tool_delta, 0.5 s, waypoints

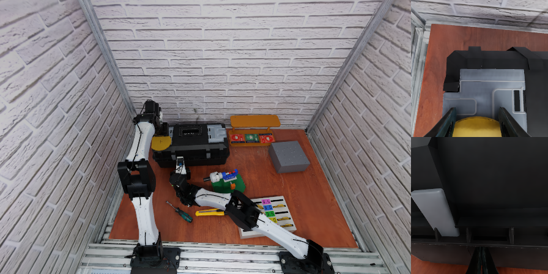R -157 833 525, -17 16 97, 98 11 15, 0. L -251 698 640, -3 86 51, 100 0 5, 49. Camera 894, -1 76 65, 100 2 0

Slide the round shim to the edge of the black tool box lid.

R500500500 L468499489500492500501
